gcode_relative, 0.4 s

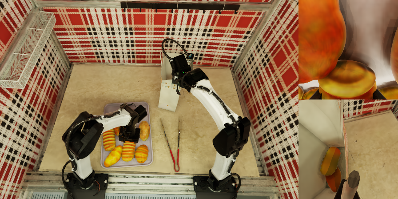R 451 -156 261, 67 -19 -72, -28 -96 0, 2. L 201 113 20, -17 2 -99, -11 -99 -1, 51. Camera -125 15 970, 53 0 -85, 2 -100 1

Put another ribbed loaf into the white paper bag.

T1 G91 G1 X0.0 Y0.0 Z0.0 A0.0 B0.0 C0.0 S0.0
T2 G91 G1 X7.9 Y-3.9 Z49.3 A-2.4 B-1.9 C-1.0 S46.0
